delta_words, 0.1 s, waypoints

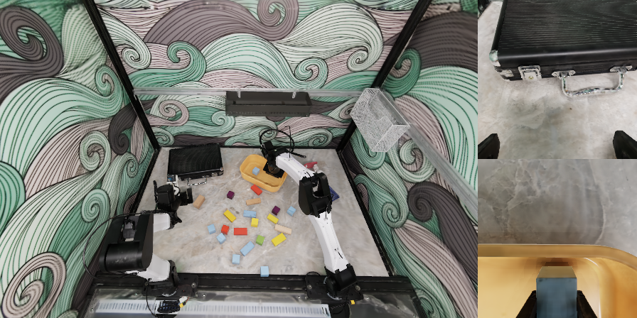R 195 850 634, 20 92 33, 86 -1 -50, 28. L -282 809 497, -3 53 85, 100 -5 6, 93. Camera 886, 0 76 66, 100 0 0

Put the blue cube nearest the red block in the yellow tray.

R right 1 up 1 away 1 tipaway 0 close 28 L right 0
